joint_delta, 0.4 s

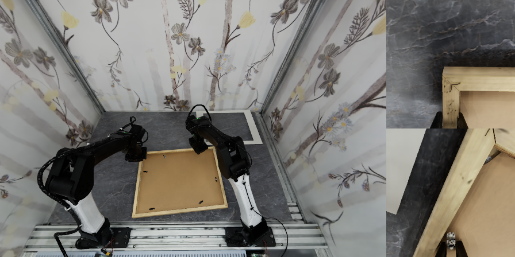R joints 27 136 115 -70 0 87, 406 -97 24, -2 -1 -100, -87 -50 2, 8. L joints -14 108 71 -47 -2 -20, 355 225 28, 13 2 -99, 9 -100 -1, 13. Camera -60 -60 803, 64 -1 -77, -1 -100 1

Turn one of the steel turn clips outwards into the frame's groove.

R501490491504501450492 L500500500500500500487
